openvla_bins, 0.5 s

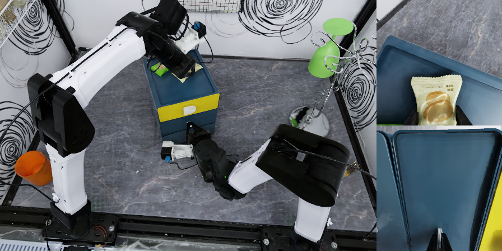R 8 2 769, -31 -69 65, -6 -67 -74, 4. L -3 -170 740, 41 15 90, 65 64 -41, 37. Camera 763, 0 -55 -84

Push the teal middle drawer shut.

133 134 123 129 129 132 80 129 120 118 133 132 124 149
